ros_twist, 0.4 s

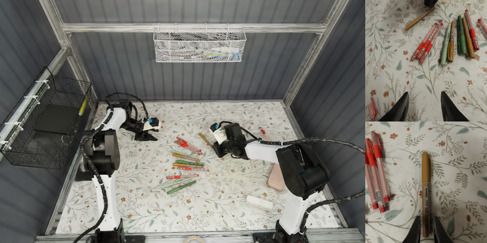R 414 -107 33, 54 37 -75, 57 -82 0, 19. L 444 184 94, 4 -75 -66, -98 9 -17, 46. Camera -134 61 877, 64 -1 -77, -2 -100 -1

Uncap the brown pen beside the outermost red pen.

right_twist: {linear: {x: 0.001, y: 0.001, z: -0.001}, angular: {x: 0.00, y: 0.00, z: 0.00}}
right_gripper: {position: 0.018}
left_twist: {linear: {x: 0.000, y: -0.002, z: 0.000}, angular: {x: 0.00, y: 0.00, z: 0.00}}
left_gripper: {position: 0.046}
